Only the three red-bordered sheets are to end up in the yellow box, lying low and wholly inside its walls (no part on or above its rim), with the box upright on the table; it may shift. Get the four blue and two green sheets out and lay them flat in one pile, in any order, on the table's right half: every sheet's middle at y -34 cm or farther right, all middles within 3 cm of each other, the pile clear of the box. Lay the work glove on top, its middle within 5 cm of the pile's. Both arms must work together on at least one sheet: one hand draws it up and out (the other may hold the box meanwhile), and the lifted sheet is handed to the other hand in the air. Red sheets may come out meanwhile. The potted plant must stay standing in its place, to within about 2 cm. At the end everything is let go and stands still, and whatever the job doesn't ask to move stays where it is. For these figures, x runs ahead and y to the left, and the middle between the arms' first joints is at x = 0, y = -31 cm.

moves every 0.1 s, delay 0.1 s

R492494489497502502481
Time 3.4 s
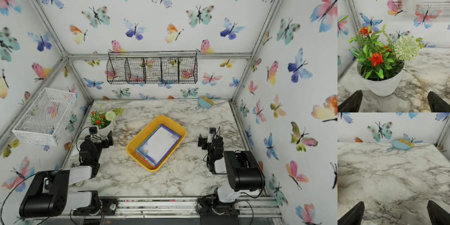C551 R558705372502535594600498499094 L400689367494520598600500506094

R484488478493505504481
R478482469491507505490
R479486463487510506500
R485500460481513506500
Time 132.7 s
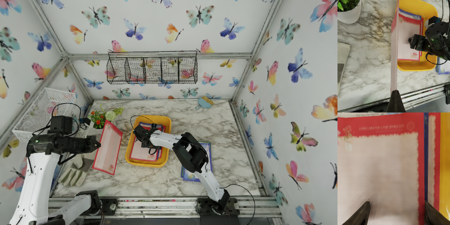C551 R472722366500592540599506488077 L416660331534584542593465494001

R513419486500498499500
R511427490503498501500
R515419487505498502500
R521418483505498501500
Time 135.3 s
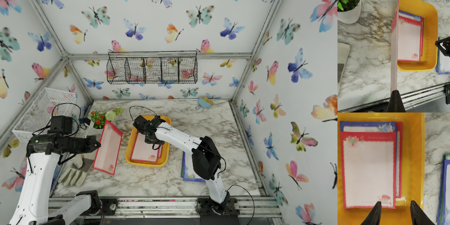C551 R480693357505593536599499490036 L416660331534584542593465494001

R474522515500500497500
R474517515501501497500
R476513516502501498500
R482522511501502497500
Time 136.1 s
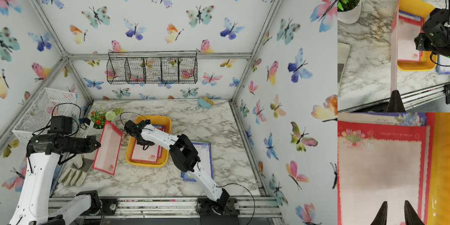C551 R468712364511594533599491491027 L416660331534584542593465494001

R497517503502502501500
R499516502
R499515502
R500514501
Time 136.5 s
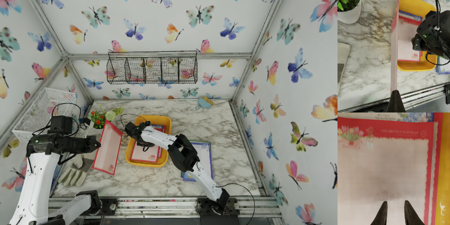C551 R467716365511593534599492490027 L416660331534584542593465494001

R500513501
R500512501
R500511501
R500511500
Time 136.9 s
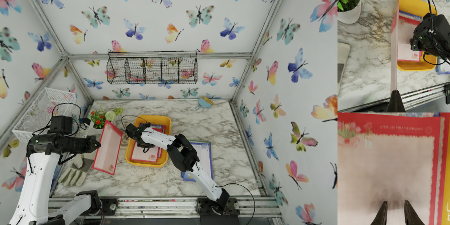C551 R467719365510593534599493490027 L416660331534584542593465494001

R501511500
R502510500
R501508500
R502507499
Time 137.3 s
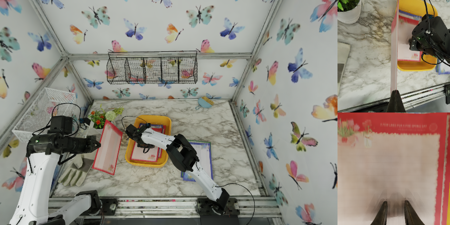C551 R467721365510593535599493490027 L416660331534584542593465494001

R502507498
R503507498
R503507498
R503507498
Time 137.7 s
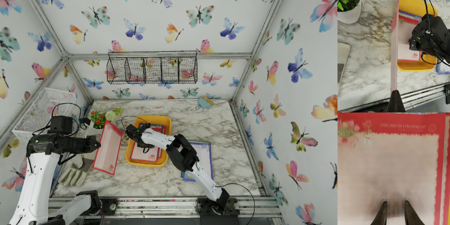C551 R466721366510593536599494490027 L416660331534584542593465494001

R503507498
R503507498
R503506498
R503506498
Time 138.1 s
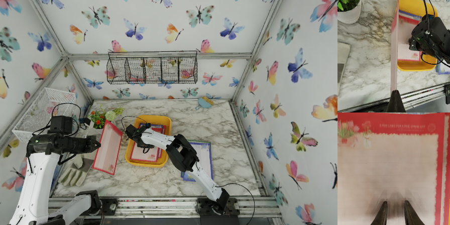C551 R466721366510593536599494489027 L416660331534584542593465494001

R502506497
R502506498
R502506498
R502506498
R501505498
R501505498
R501505498
R500505498
R500505498
R500505498
R501505498
R500505498
R500503498499499500540
R500501498499499500540
R499502496498499500540
R499503495497499501526
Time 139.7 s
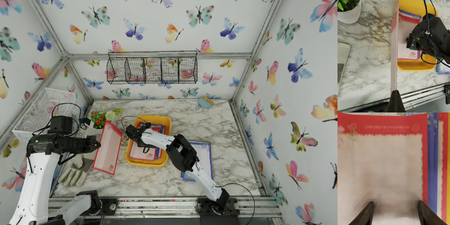C551 R467721367511591539599493488070 L416660331534584542593465494001

R498503494496499501517
R498504493495498501505
R498504493495498503500
R498505493496498506500
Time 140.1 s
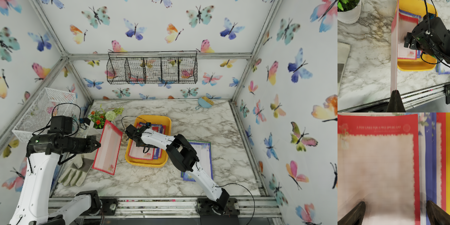C551 R467720367512591540599493487091 L416660331534584542593465494001

R498505493496498508500
R496505491495497509500
R495504491495497509500
R495504491495496510500
